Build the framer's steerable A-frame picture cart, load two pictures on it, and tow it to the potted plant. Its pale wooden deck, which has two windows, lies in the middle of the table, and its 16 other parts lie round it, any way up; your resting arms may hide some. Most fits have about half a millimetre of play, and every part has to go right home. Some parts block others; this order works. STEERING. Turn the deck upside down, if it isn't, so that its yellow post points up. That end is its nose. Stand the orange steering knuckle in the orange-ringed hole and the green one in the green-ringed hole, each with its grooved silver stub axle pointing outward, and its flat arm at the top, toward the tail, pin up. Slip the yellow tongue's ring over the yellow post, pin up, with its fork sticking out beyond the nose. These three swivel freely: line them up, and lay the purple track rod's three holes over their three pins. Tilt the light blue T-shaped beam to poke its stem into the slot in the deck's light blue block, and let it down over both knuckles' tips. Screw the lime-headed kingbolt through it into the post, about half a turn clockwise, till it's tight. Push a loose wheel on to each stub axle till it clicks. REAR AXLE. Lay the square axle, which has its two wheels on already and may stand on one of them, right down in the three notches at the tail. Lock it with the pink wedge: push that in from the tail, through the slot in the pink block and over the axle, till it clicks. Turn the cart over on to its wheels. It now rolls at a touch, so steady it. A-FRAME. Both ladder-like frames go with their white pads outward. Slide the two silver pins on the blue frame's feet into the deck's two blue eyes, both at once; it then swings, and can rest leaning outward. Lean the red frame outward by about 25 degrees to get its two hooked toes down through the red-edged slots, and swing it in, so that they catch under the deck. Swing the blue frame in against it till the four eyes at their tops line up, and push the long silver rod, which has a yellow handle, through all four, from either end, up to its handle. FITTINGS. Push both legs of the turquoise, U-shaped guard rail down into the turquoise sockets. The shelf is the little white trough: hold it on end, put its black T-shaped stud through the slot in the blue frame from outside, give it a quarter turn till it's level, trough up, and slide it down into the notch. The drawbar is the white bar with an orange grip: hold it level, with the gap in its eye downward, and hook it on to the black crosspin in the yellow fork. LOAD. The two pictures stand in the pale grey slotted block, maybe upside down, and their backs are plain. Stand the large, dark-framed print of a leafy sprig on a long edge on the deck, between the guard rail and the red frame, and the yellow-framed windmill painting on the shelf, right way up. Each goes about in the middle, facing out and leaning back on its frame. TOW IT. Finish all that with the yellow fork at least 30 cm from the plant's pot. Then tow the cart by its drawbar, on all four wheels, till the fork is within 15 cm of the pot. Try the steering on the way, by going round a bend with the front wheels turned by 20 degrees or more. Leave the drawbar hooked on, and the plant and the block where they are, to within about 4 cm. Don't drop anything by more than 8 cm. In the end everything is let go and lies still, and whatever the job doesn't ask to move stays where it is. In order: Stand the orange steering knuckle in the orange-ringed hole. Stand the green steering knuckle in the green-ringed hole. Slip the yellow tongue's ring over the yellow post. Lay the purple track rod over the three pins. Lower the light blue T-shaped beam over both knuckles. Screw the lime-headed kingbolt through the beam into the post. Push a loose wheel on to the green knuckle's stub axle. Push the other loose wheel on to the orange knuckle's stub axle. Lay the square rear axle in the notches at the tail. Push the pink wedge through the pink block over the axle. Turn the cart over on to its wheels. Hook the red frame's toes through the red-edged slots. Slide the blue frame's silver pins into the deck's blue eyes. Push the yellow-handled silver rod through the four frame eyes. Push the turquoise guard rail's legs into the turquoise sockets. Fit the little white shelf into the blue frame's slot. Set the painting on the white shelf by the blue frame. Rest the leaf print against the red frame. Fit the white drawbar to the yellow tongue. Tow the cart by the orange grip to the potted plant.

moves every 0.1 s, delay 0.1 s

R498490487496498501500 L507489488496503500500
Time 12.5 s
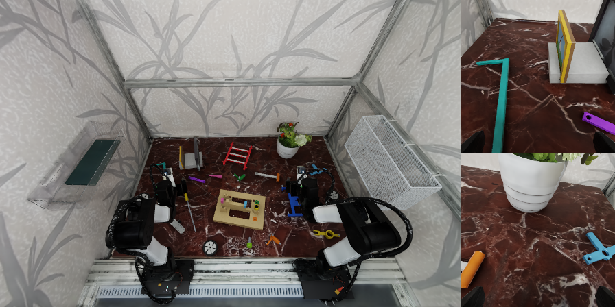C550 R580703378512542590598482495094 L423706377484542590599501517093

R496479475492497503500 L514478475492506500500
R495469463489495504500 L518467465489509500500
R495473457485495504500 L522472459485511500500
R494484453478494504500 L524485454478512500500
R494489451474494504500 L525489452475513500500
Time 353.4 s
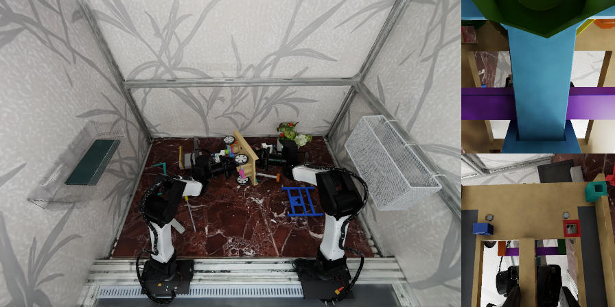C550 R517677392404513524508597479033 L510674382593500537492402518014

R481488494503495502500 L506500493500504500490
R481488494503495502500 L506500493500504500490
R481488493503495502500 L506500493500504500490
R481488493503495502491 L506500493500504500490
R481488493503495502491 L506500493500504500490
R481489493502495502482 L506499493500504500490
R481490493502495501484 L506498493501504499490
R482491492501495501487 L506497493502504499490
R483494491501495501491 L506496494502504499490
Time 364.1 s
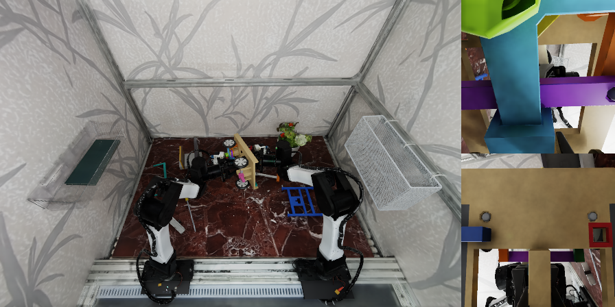C550 R510675388402511516507597479014 L505673375595499531493402517027

R500500500500500500490 L500500500500500500500
L500500500
R499498499 L508507502
R496493496502498502490 L505526501490500503500
R495492495503497502490 L503530501488500504500
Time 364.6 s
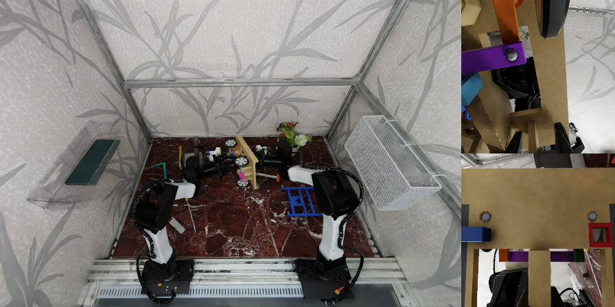C550 R511678390403513519509597476014 L504666376595492531490401507027

R495492495503497502490 L503530501488500504500
R495492495503497502490 L493531498488500504500
R496492496503498502490 L483531495488500504500
R497492497503498502490 L475531492488500504500
R498492497503498502490 L473529491488500504500
R498493497502498501490 L477527491489501503500
R498495497 L487527491489502503500
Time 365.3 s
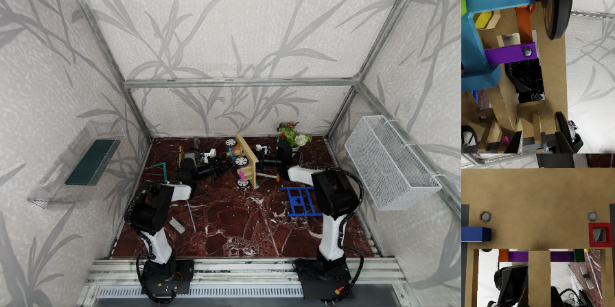C550 R511677390403512519508597478014 L497667374594493532490401507027

R498496497 L489528492488502503500
R499496498 L489528493487502503500
R499496499 L488527494487501503500
R499497499 L488527494487501503500
R499497500 L489527494487501503500
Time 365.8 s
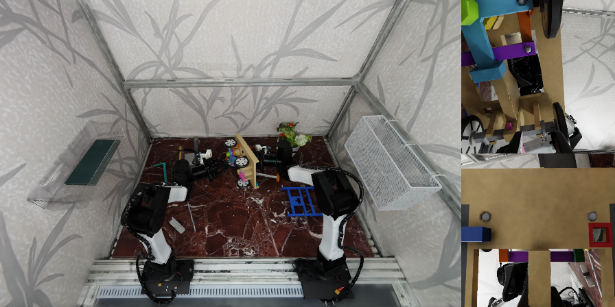C550 R511676389402512517508597478014 L493667373595493531491401506027

R499497500 L489528494487501502500
R499497500 L490528494486501502500
R499497500 L494528495486501502500
R499497500 L496527496486501502500
R500497500 L498526497486500502500
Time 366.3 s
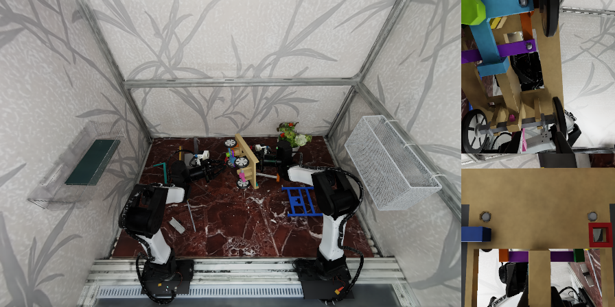C550 R511676389402512517508597478014 L490667371595493531491401505027

R500497500 L497527498486500502500
R500497501 L497527498486500502500
R500497501 L497528498486500502500
R500496501 L498526499487500502500
R500496501 L499521500489500502500
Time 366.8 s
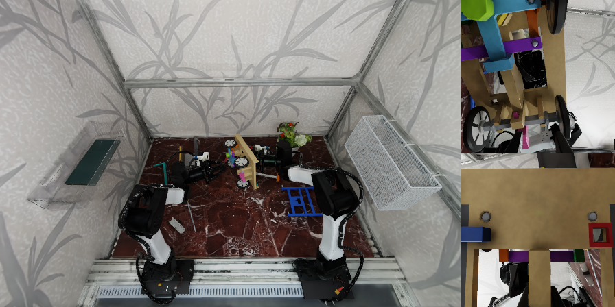C550 R511677389402512517508597477014 L489669370595495531492401510027

R500496501 L500516501491500501500
R500496501 L500512501494500501500
R500496501 L500508501496500501500
R501497501 L500505501
R500498500
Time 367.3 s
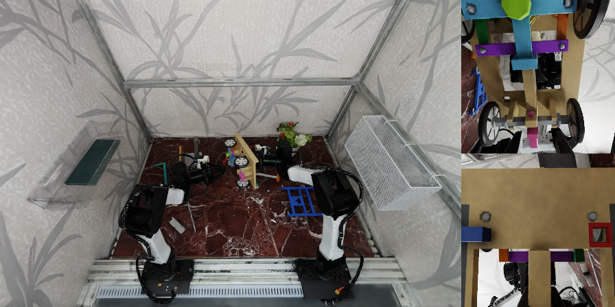C550 R511676389402512517508597478014 L489673370595499531493402518027

hold
hold
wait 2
R499498493503501495490 L494495495503500505500
R498497485505501489490 L489492490503500510500
R496498478506501483490 L484486485504500514500
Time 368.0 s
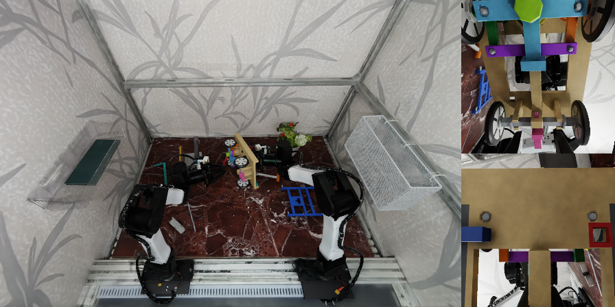C550 R510675388403515518511597480014 L488674370595503532497402519027

R496503473507501478490 L483482481505501516500
R496514471506502474490 L483487481504502518500
R497522470505503470490 L483491481502502519500
R498528469505504467490 L481493478501502521500
R499528468506504465490 L480493475501502522500
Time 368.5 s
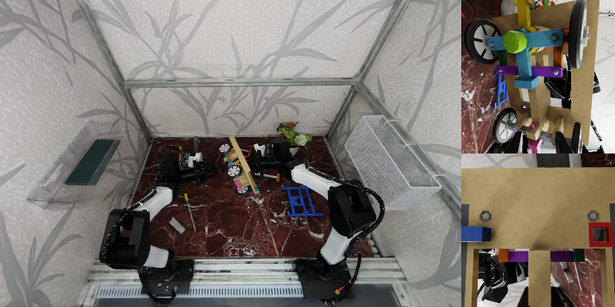C550 R506671375410538521537592492014 L480667365592520533517402511027

R501527469507504465490 L477491472501501524500
R503526470508504464490 L475491469501501526500
R505526471509505464490 L471490465502500529500
R506526473510505464490 L468489462502501532500
R508527474510505465490 L466488459502501533500
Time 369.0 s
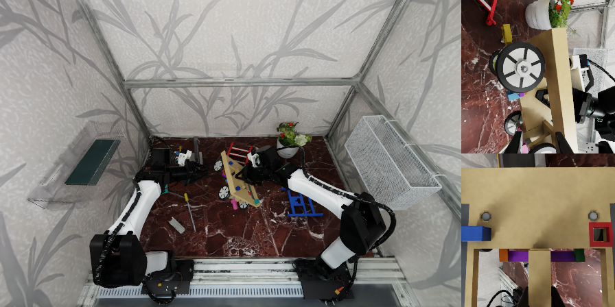C550 R502676361429565527568573500014 L471661358584542535542410506027

R509527476511506465490 L465487458502501534500
R510528477512507464490 L464488456502501535500
R510527477512507464490 L463488455501501535500
R511528479513507464490 L461487456502500535500
R512533481513509463490 L460486457502500535500
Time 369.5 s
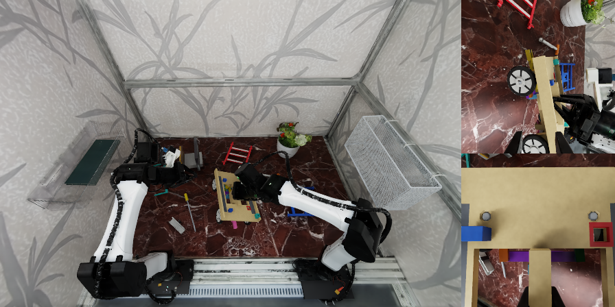C550 R498681344458583537591540513014 L458652346560570539576435500027

R514546485512510463490 L471492467500500526500
R518554487511511462490 L481497477499500517500
R522554497508511470490 L489502485498500509500
R524548506507510477490 L494501490498500506500
R524533513507509484490 L496498492500499504500
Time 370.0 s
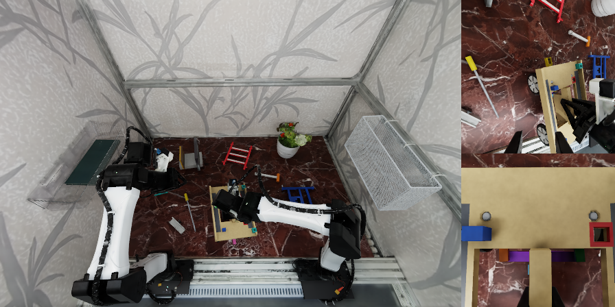C550 R495693334482588544598514514014 L451650339545581538588452499027

R524525514507508486490 L497497494
R524524512506507486490 L498495495
R524525510505506486490 L499495497
R524525509504506486490 L500496498
R525526509504506486490 L501498499
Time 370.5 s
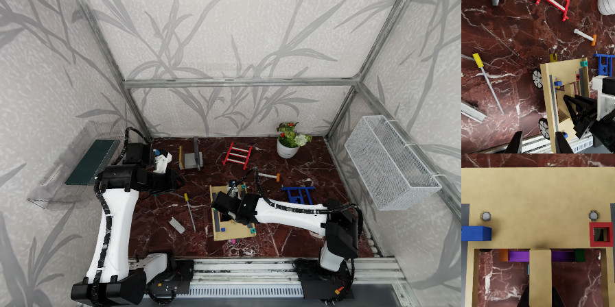C550 R495693336482586547598513512014 L450650338542582539589455500027

R522523508503505487490
R518515507503504489490
R513505506503503493490
R508498505503502497490
R504496503
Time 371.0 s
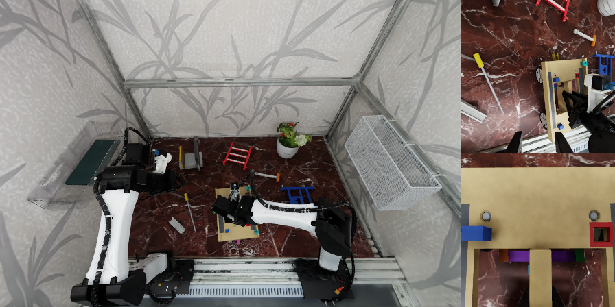C550 R500700337494587550600502508014 L450650337542582539589455500027

R502497501
R501498499
R500498499
R500498499
R500498499
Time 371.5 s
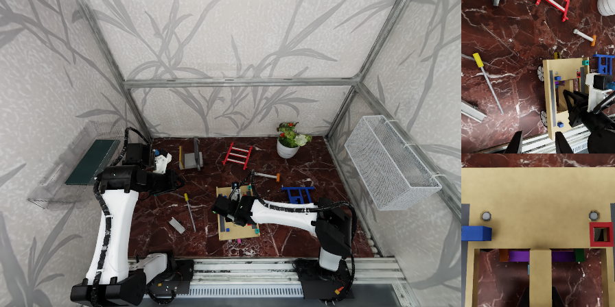C550 R501700338496586550600501507014 L450650337542582539589455500027

R499498499
R499498499
R499498499
R499498499
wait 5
R499503500
R499506501
R499508501
R498509501
R497510502
R496509502
R496510502
